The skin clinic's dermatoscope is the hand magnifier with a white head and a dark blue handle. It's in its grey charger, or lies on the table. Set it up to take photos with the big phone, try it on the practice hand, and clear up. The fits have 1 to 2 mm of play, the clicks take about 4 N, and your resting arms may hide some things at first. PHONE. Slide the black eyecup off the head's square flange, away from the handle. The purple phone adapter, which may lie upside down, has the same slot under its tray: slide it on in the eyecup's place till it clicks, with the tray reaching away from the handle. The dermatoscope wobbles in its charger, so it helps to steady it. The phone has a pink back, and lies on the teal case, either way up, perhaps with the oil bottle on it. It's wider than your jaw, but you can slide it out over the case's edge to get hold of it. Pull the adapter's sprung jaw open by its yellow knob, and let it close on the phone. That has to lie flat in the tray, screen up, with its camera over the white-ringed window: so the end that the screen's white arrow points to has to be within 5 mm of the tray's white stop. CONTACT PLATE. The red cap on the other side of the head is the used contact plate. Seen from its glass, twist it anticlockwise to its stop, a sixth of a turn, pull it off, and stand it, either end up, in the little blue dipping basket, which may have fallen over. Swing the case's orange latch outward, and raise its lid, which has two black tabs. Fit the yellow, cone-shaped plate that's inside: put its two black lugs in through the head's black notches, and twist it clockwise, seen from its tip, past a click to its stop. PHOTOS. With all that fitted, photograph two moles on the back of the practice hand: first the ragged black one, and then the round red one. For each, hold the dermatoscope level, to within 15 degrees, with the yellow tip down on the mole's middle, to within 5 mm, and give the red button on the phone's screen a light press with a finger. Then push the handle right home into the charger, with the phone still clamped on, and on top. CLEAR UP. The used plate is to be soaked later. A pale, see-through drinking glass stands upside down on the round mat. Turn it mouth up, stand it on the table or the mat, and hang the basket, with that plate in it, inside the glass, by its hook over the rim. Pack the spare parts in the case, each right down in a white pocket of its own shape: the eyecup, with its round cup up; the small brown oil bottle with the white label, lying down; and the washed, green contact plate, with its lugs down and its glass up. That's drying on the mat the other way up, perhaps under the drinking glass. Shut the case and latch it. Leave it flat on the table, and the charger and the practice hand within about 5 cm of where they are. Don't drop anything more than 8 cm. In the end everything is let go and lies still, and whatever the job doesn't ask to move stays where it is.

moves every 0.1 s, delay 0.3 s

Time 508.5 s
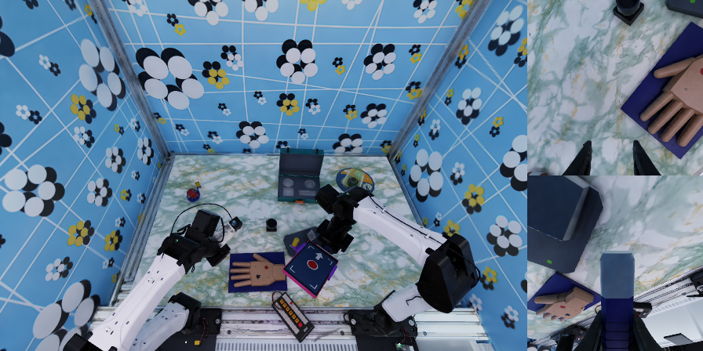C551 R549693328484597480576500435025 L464691333525588541568514428038

L471493523512469496500
L470492522513469497500
L470492521513469497500
L469492520514469497500
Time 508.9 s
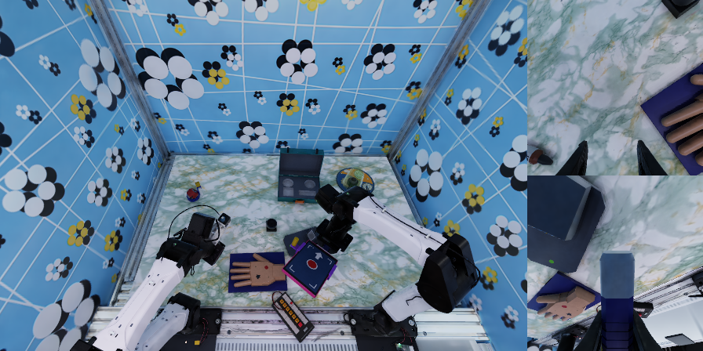C551 R548693328483597481575500434025 L456695336514587548585514450045

L468492520515468497500
L468492518515469497500
L468491517516469497500
L467490516516469497500
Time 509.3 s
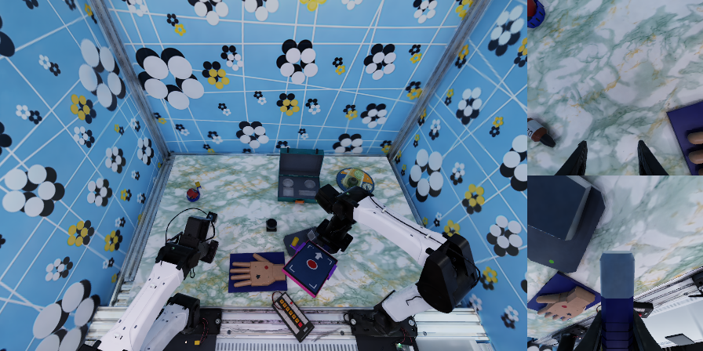C551 R548693328483597481575500434025 L447699337501585552596514475045

L466490514517469498500
L466490513517469498500
L466491512518469499500
L466491510519469499500
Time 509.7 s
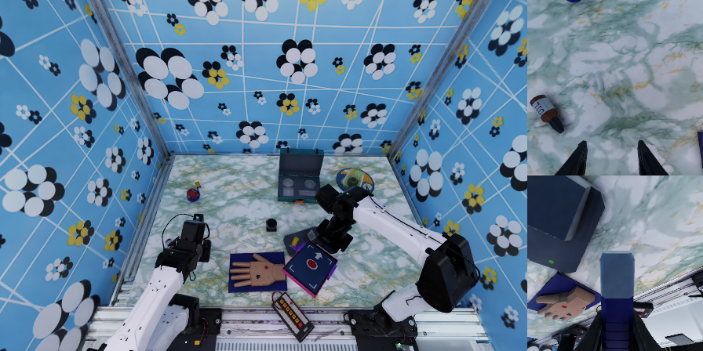C551 R548693328483597481575500434025 L439702337488583555599513503045

L466491509519469500500
L467489508519470500500
L470487509519473501500
L473486509518477501500
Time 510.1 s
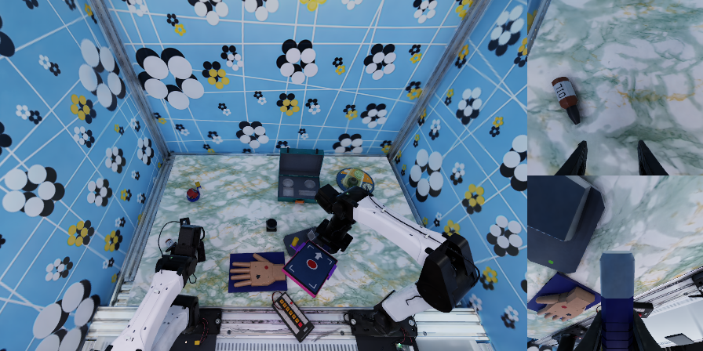C551 R548693328483597481575500434025 L430706336474580555595510530045

L480484510515483502500
L482482510514485502500
L484482510514486502500
L483485508513486502500
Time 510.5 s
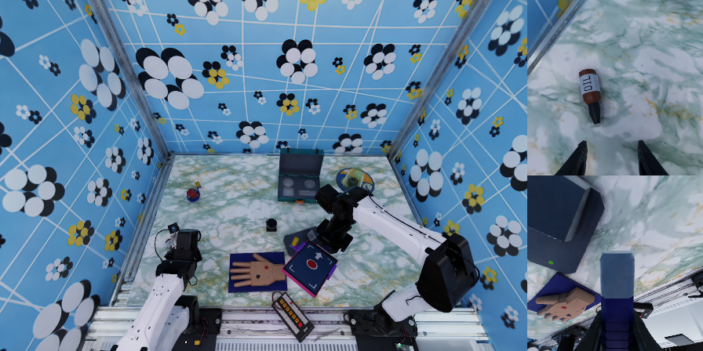C551 R549693328484597481575500434025 L424709335464576554587507549046

L483487506512487502500
L483486506512487503500
L483486507512487503500
L485484508512489503500
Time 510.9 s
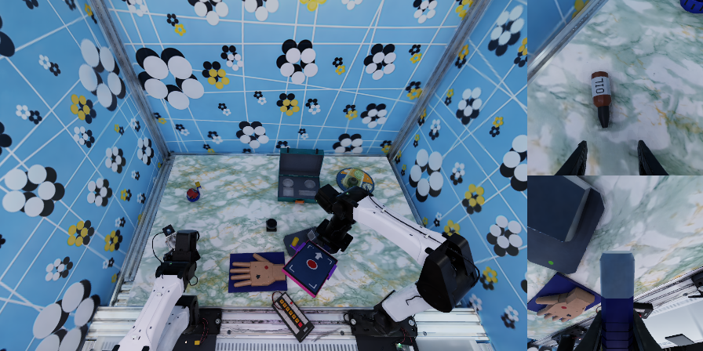C551 R549693328484597481575500434025 L421709334459574554581503558046

L488483509511491503500
L490482510510493504500
L491483510509495504500
L492482510509495504500
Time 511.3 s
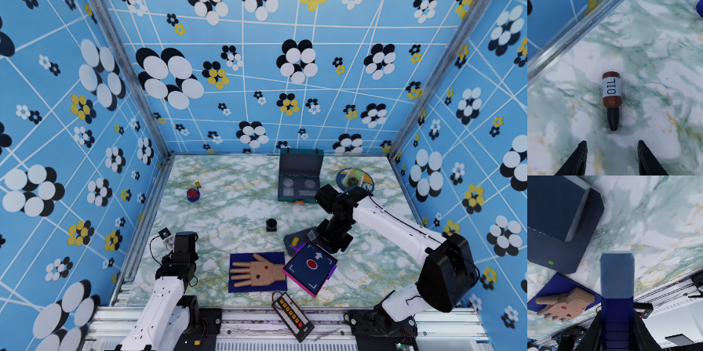C551 R549693328484597481575500434025 L419710333455572553577501564046

L492483510508495503500
L493485508507496503500
L495487507505498502500
L497489506504499501500
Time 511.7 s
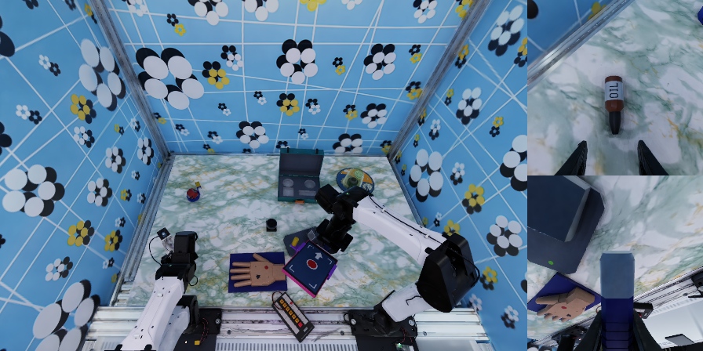C551 R549693328484597481575500434025 L418709334453570553575500566046

L499492504
L500494504
L500496503
L501498501
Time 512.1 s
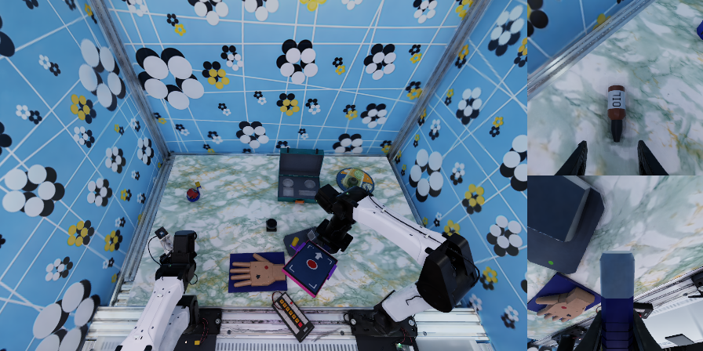C551 R549693328484597481575500434025 L416708335450567555573499568046

hold
hold
hold
hold
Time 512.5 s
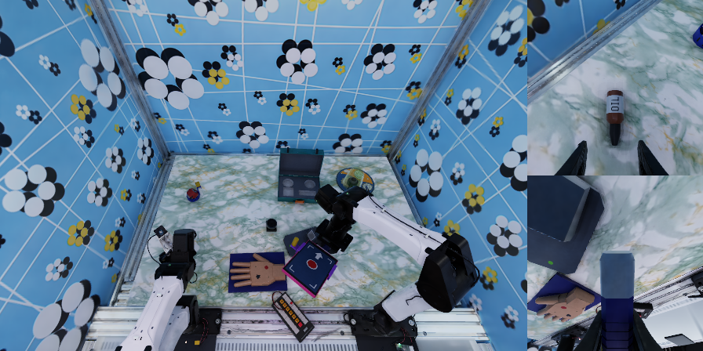C551 R549693328484597481575500434025 L416706336450566556573498569046

L496510506
L491517511
L490522515
L493524514500504499500
L497520513502505499500
L498514512503505499500
L500512511502505499500
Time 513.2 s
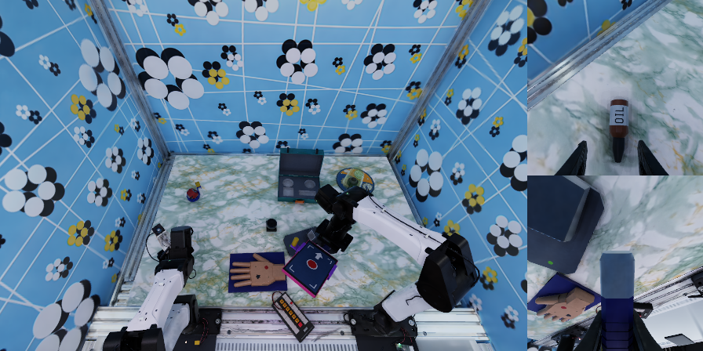C551 R549693328484597481575500434025 L412709338447567552570500571046

L500513508501504499500
L500514505500504499500
L500514503500504499500
L500514502500503499500
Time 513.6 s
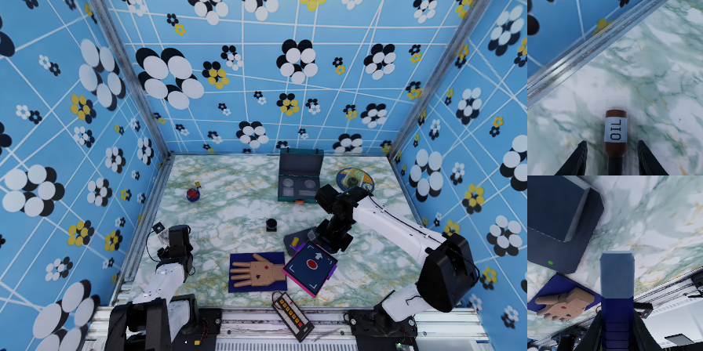C551 R549693328484597481575500434025 L410712342448566554571499570046

L502514501500503498500
L503512499500503498500
L504510497500503498500
L504510496499503498500
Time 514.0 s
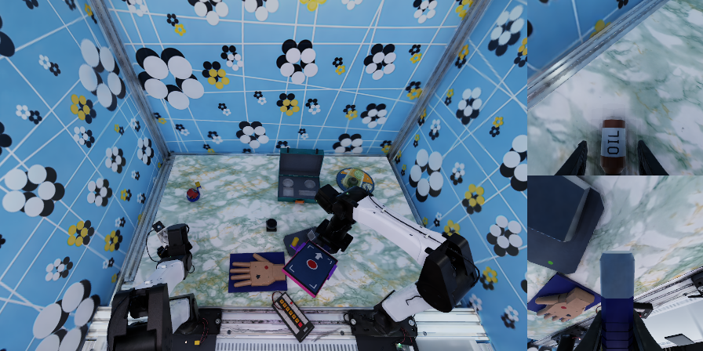C551 R549693328484597481575500434025 L409714344448566555572499570046

L505510495498503498500
L505511494498503498500
L504510495498502499500
L503506497498502499495
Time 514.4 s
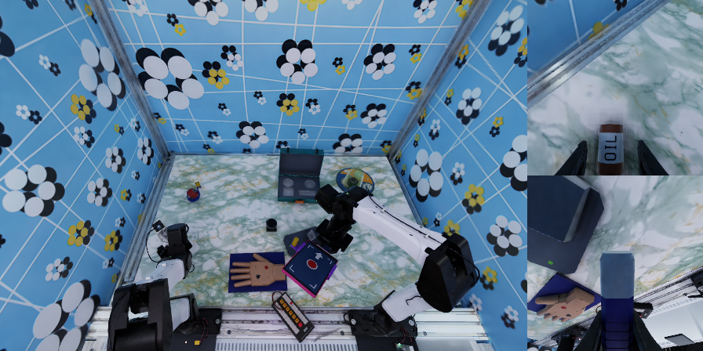C551 R549693328484597481575500434025 L409714345448565556572498569046

L501502500500501500495
L500500501500500500492
L500499500500500500492
L500500499500500500492
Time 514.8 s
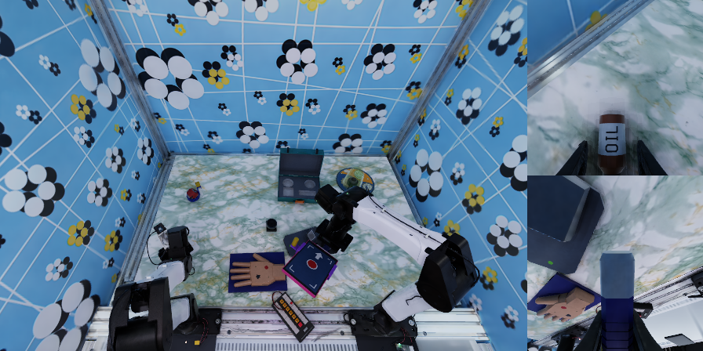C551 R549693328484597481575500434025 L410717344451567556574498568043

L500500499500500500492
L499500499500500500492
L499500499500500500492
L500500500500500500492
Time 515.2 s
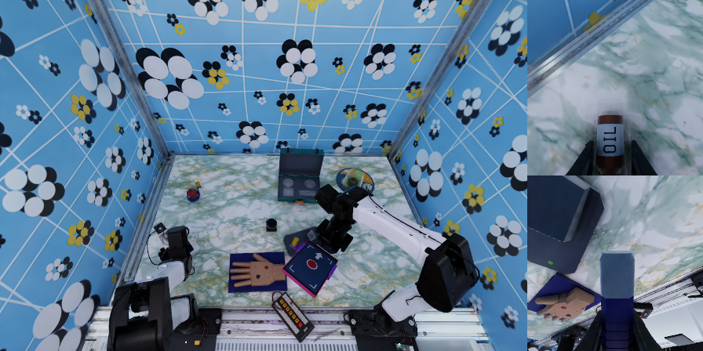C551 R549693328484597481575500434025 L410717344451567556574498567032

L501500500500500500492
L501500500500500500495
L501500500500500500495
L500500500500500500506
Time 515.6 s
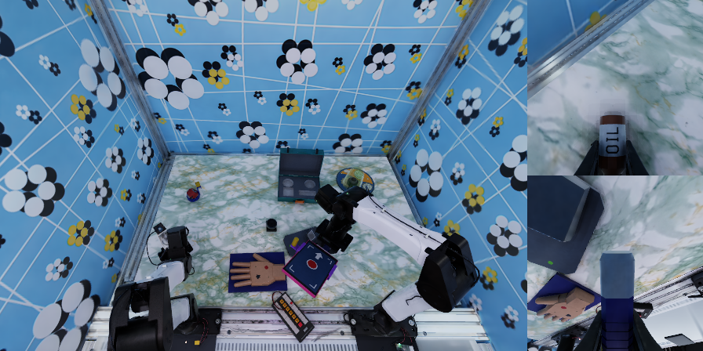C551 R549693328484597481575500434025 L409717344451567556574498568024

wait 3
L500492500
L500484500
L500477500
L500473501
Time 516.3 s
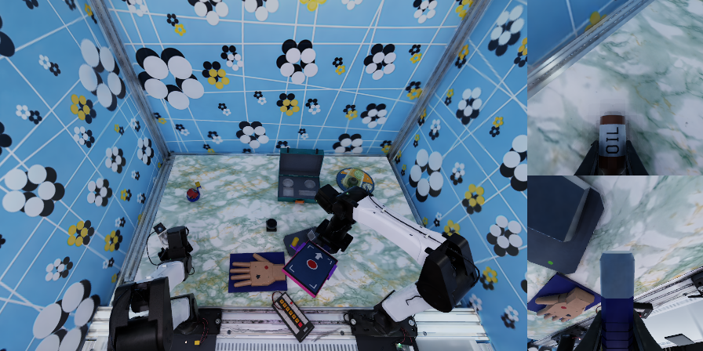C551 R549693328484597481575500434025 L410717344451567556574498568024

L513479508499506501500
L528487513499513502500
L531495513498514502500
L531494516499515504500
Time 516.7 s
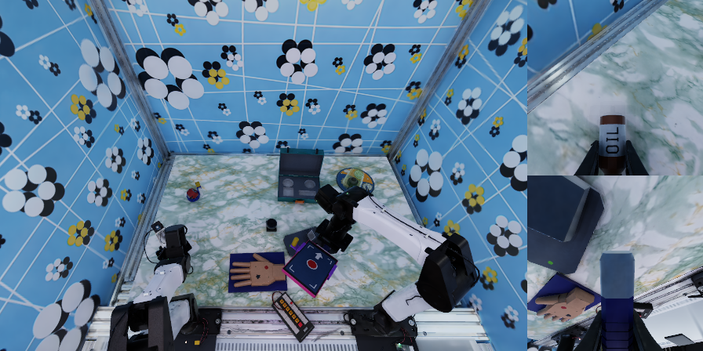C551 R549693328484597481575500434025 L410711344451565558574497567024

L531492518501516505500
L528492518501515505500
L529489521503515506500
L532487524505516506500
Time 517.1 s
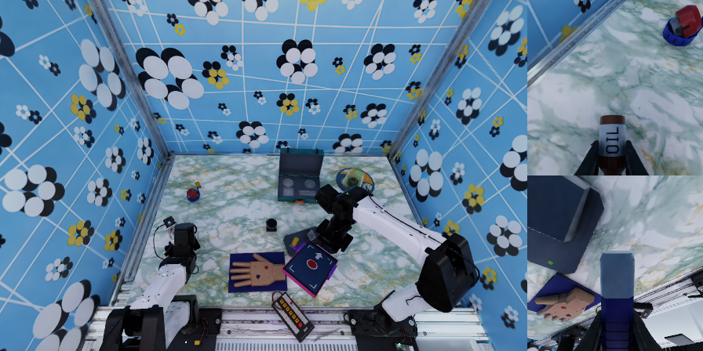C551 R549693328484597481575500434025 L421710347461566565585498553024

L530486524506515505500
L531484526507515505500
L534482528507516505500
L532482528507516504500
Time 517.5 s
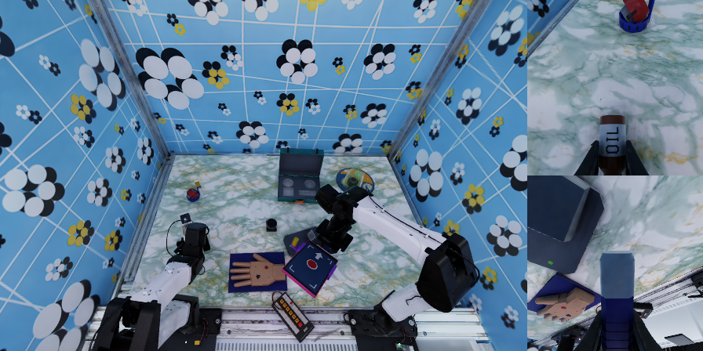C551 R549693328484597481575500434025 L432711351472566570593502536024

L535480530508517503500
L538480531508518503500
L539481529507518502500
L541481530508519502500
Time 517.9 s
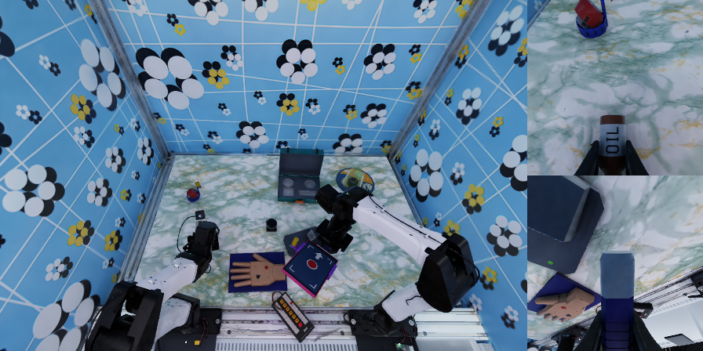C551 R549693328484597481575500434025 L441711355481564575598506519024

L543480530508520502500
L540482528507518501500
L543481529508520501500
L545481530508521501500
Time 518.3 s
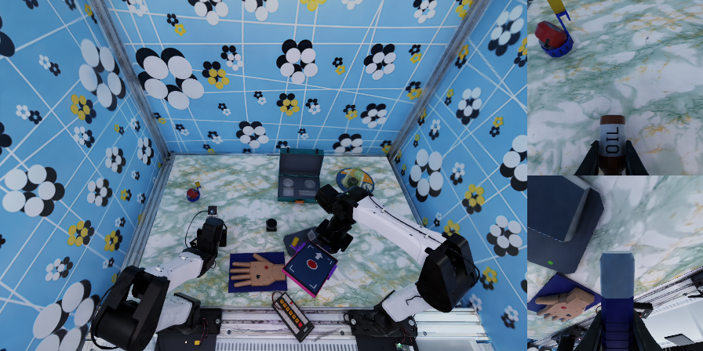C551 R549693328484597481575500434025 L451710360493562578600509502024

L542482527507519501500
L545481527507520501500
L547481528508521501500
L543483526507520501500
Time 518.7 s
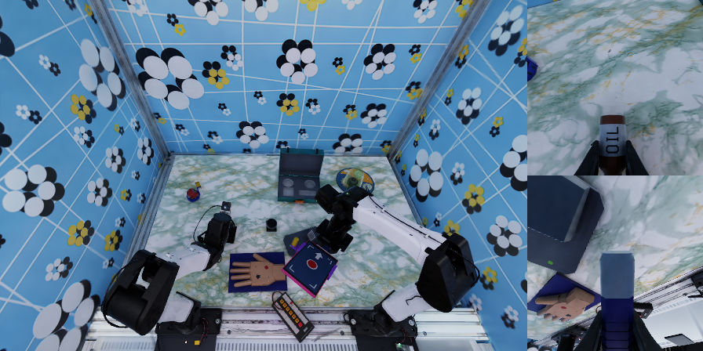C551 R549693328484597481575500434025 L462709365506561579598512483024

L545484526507521501500
L547482526507522501500
L544482524507520500500
L546482524507521500500
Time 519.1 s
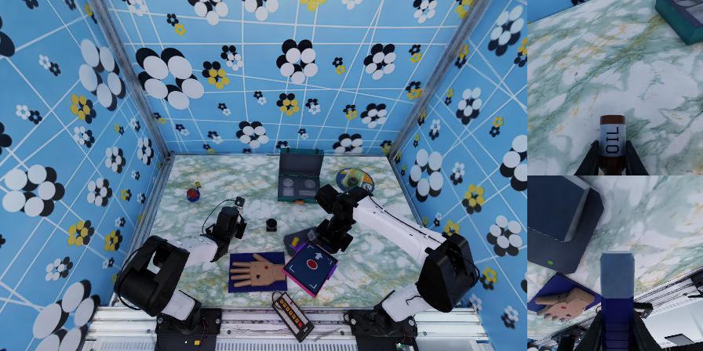C551 R549693328484597481575500434025 L473708371519560577593515466024

L548484524507522501500
L545485522506520501500
L547486522506522501500
L547487520505523501500
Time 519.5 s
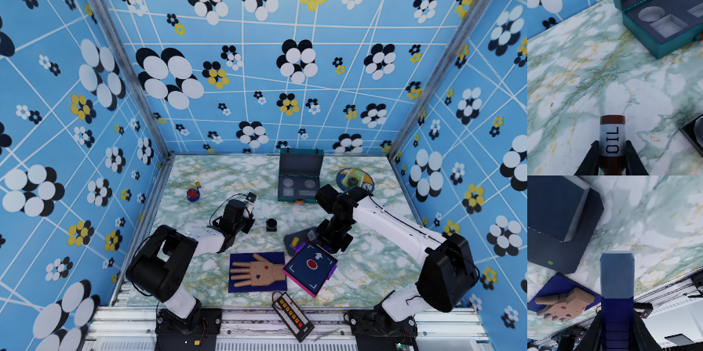C551 R549693328484597481575500434025 L484707376531559574585518450024

L543490518504521502500
L545492516503522502500
L547493515503523503500
L542494514502521503500
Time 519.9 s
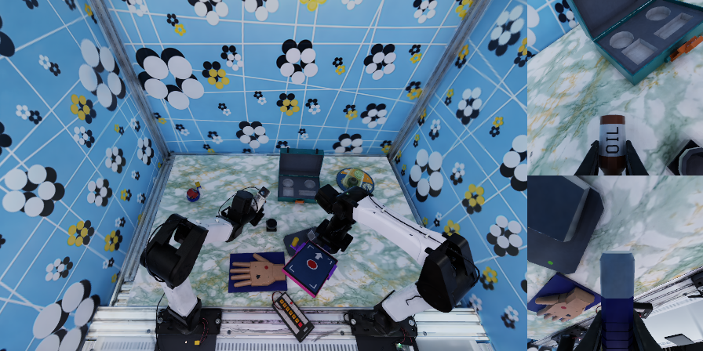C551 R549693328484597481575499434025 L496704383544557569573522436024

L544494514502522503500
L545495513502523503500
L541496511502521503500
L543497510501523503500
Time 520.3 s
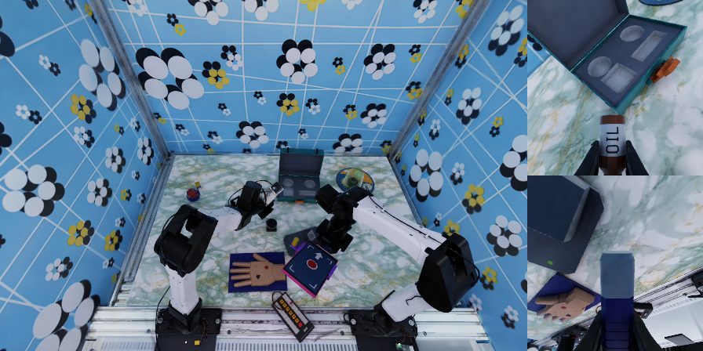C551 R549693328484597481575499434025 L508703388554557562559526424024

L544497510501524504500
L541497510501522503500
L542498508501523503500
L543500506500524504500
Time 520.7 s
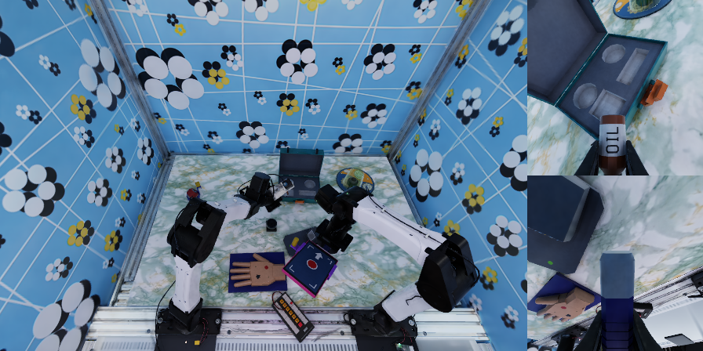C551 R549693328484597481575499434025 L519702394563558552543530415024

L539500506499522503500
L539500505499522503500
L536502501498522504500
L536502502498521504500
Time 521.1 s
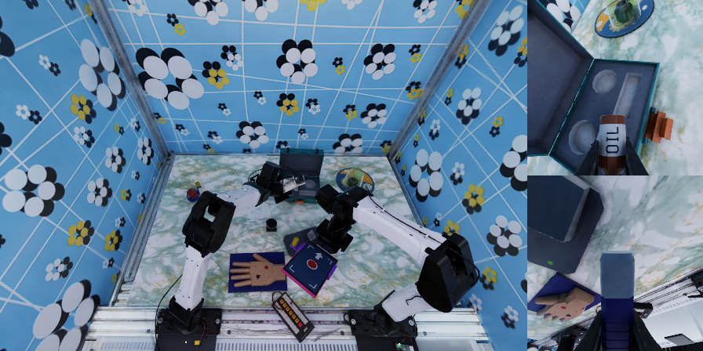C551 R549693328484597481575499434025 L531700400570559541525534409024

L526504496497517503500
L519511492496514503500
L515515491496512502500
L516515495497511501500
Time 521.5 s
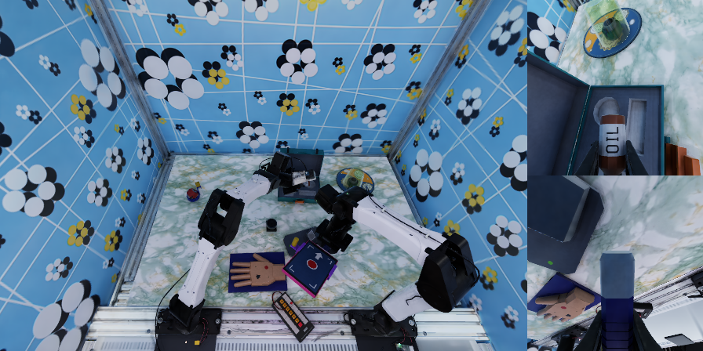C551 R549693328484597481575499434025 L541698405574560530508537407024

L514512495497509500500
L511509493497507500500
L509507493498506499500
L508507494498505498500
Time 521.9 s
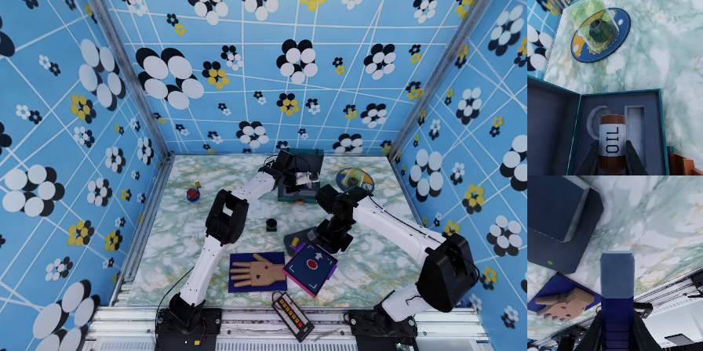C551 R549693328484597481575499434025 L545702405574563523499536407024

L508508495499505498500
L508510495499504498500
L508508496499504497500
L508507496499504497500
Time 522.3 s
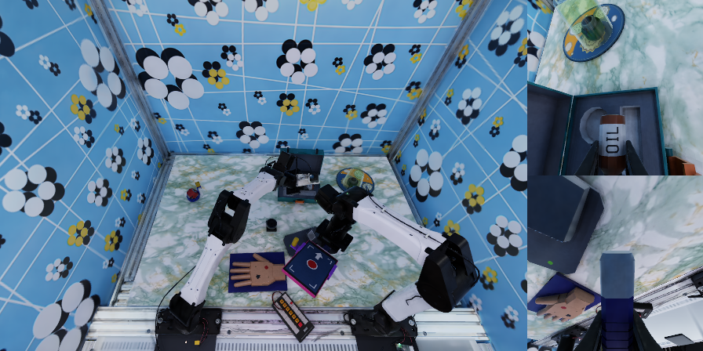C551 R549693328484597481575499434025 L545705405574564521496535406024

L508507495498504497500
L507508495498503498500
L507507495498503498500
L507506495498503498500
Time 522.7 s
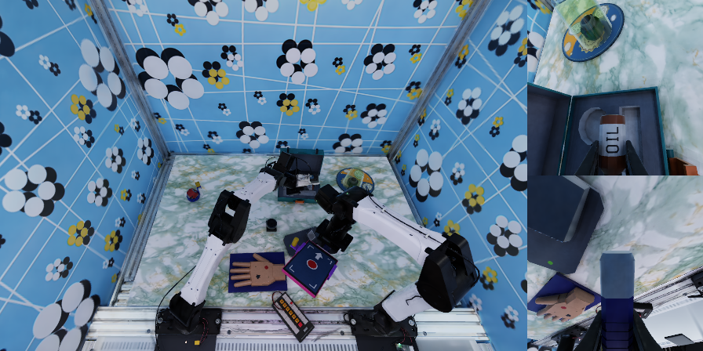C551 R549693328484597481575499434025 L546705405574564521496535406024

L506506496499503498500
L505503497499502498500
L503498499
L502495501
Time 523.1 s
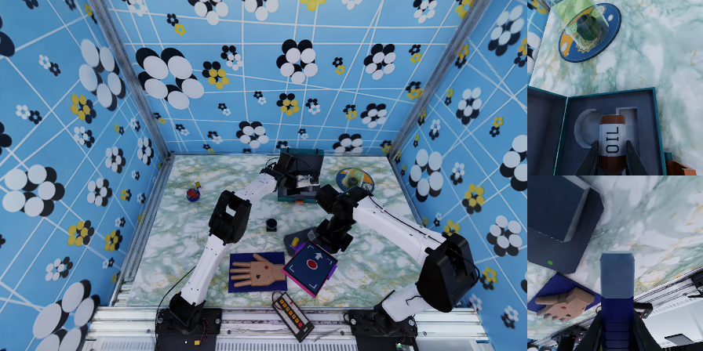C551 R549693328484597481575499434025 L546707404575564519495534406024

L500496501
L500497501
L500497501
L500497501
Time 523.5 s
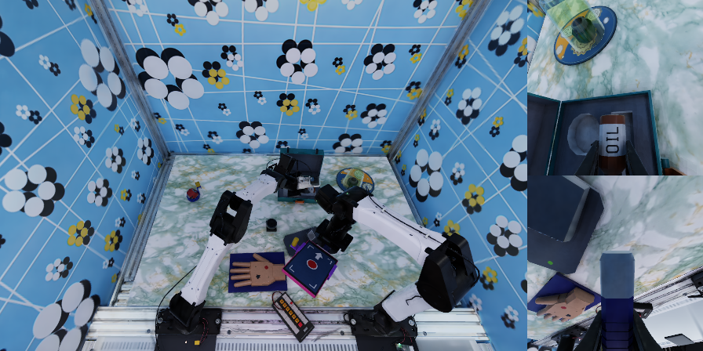C551 R549693328484597481575499434025 L547708403576563517493533406024

L500497501
L500497501
L500497501
L500498501
L500498501
L500498501
L499498501
L501499501
L502501501501500501500
L503502501
L504504500502501501500
L502508499
L501510499
L499512500
L499514501
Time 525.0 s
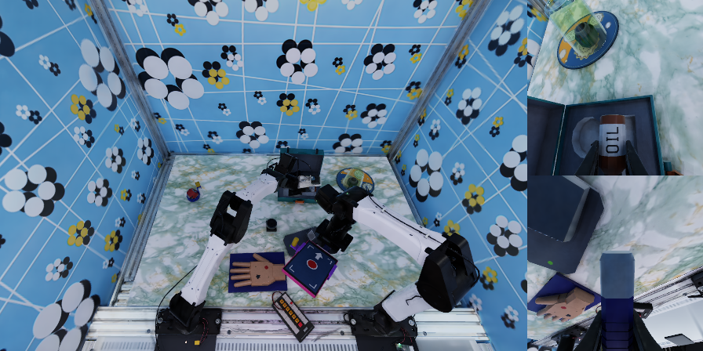C551 R549693328484597481575499434025 L549706403577562517493535406024

L499517501
L498520500
L498519500
L498518499499500503500
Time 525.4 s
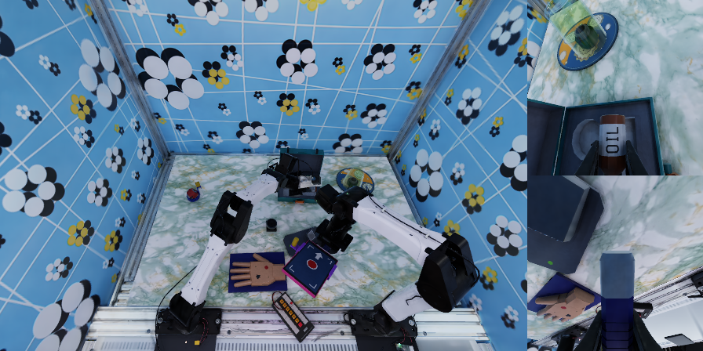C551 R549693328484597481575499434025 L549706403577562517493535407024

L497518499499500503500
L497517499499500503500
L497516499499500503514
L497515499499500503511
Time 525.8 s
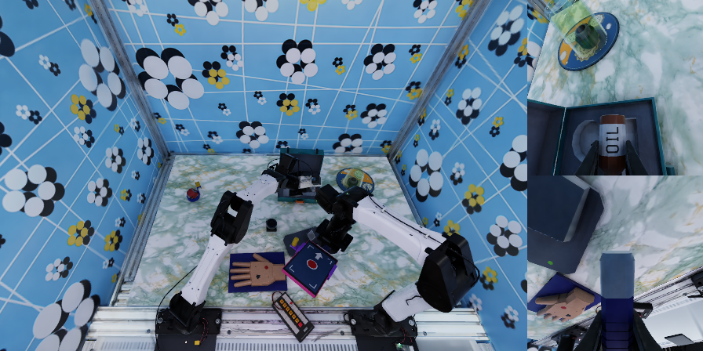C551 R549693328484597481575499434025 L549707404577561518493536407024

L497513499499499503507
L498511499
L498507499
L498506499
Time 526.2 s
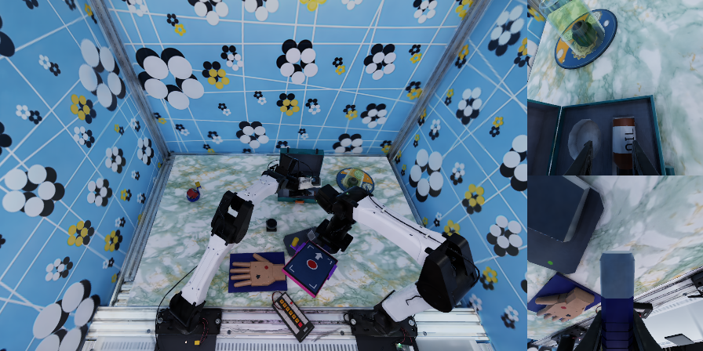C551 R549693328484597481575499434025 L549709403577562517493535407035

L499505498
L499503499
hold
hold
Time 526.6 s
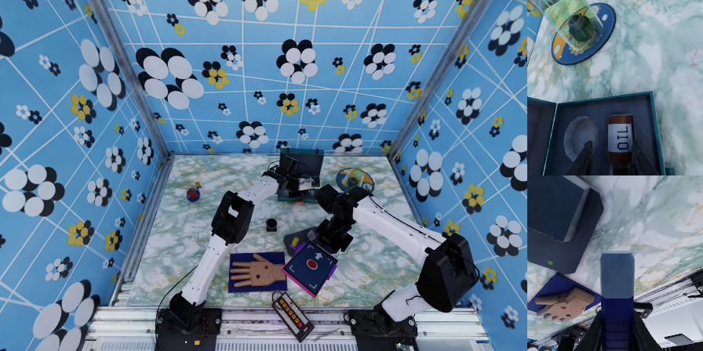C551 R549693328484597481575499434025 L549710404576563518493535407035

hold
L495479498
L490458497
L481451487497493499505
L473443478495486498505
L469440473495480496508
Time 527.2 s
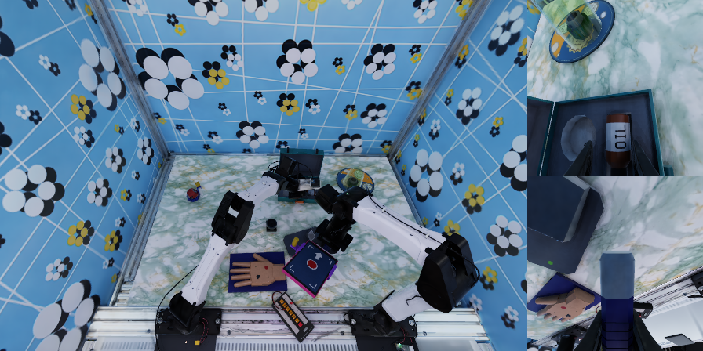C551 R549693328484597481575499434025 L548711403575564517493534406035

L470442477496476495506
L473452482497474494508
L474462482496473494505
L474470482496473493508
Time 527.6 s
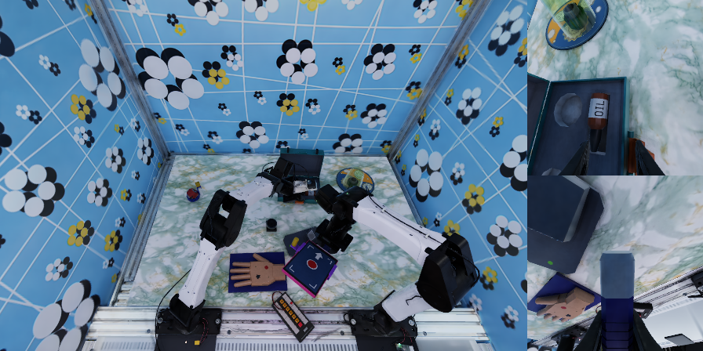C551 R549693328484597481575499434025 L539704394570568520502526403043

L473473483497472493506
L473474484497471493508
L473476484498471493506
L473478484498471493506
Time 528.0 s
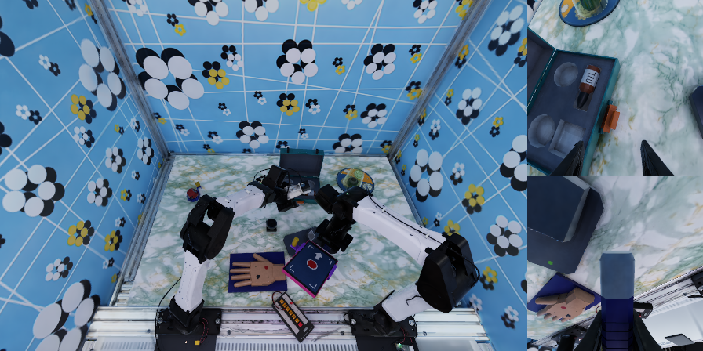C551 R549693328484597481575499434025 L530701384564571530525518405052

L471482483497471493500
L471485483497471493500
L471486483497471493500
L480484492500478494500
